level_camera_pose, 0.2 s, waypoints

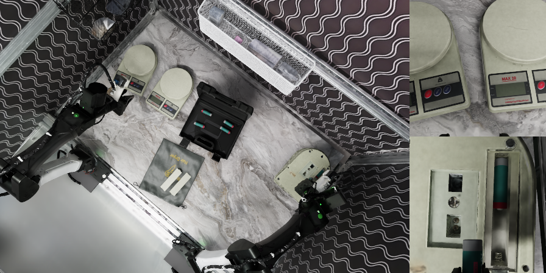R 414 982 -63, 30 88 37, 73 4 -69, 13. L -309 944 291, 44 71 55, 78 0 -63, 35. Camera 1096, 0 99 13, 100 0 0
R604745234530588537573504431013 L423736323544571555578500437035

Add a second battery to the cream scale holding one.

R608745233536587535571500429007
